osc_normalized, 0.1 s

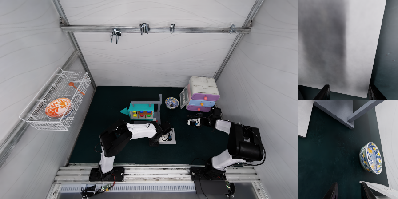R 340 -240 95, 49 73 -47, 70 -1 72, 34. L 206 22 21, 19 4 -98, -98 0 -19, 49. Camera -125 64 865, 64 -2 -76, -1 -100 1

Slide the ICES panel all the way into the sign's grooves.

[0.000, 0.000, 0.000, 0.000, 0.000, 0.000, 0.24, 0.001, 0.000, 0.014, 0.002, 0.009, -0.001, -0.12]
